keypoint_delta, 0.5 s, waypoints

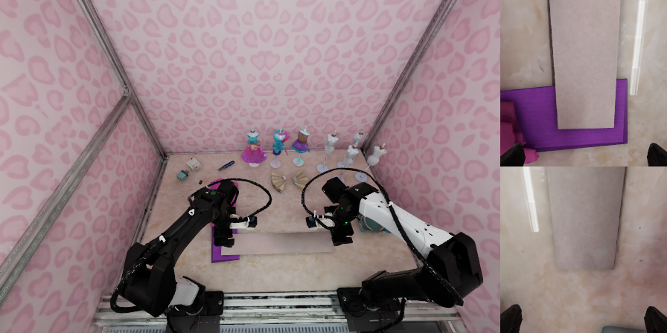R 293 766 318, -2 100 -2, 0 2 100, 93. L -95 761 312, 16 99 -2, 2 -2 -100, 92. Camera 878, -2 77 64, 100 2 0

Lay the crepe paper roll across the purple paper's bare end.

R501495500498501498497499507 L499496500502500496504498505
